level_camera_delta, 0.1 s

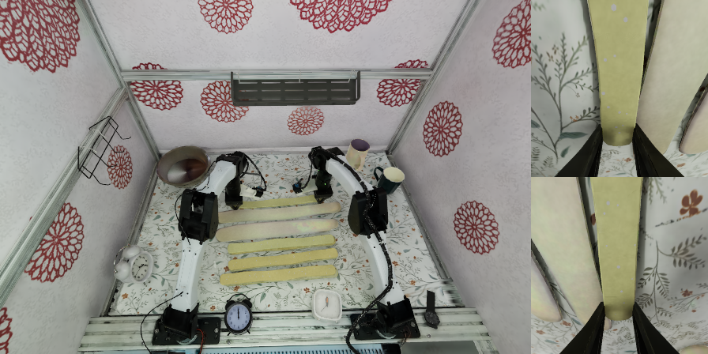R 228 865 598, 3 100 -1, -8 1 100, 35. L -125 872 568, -2 100 -3, 7 -3 -100, 35. Camera 892, 0 77 63, 100 0 0

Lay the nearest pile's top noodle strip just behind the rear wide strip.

R500512511502500504490 L497506512504500498490
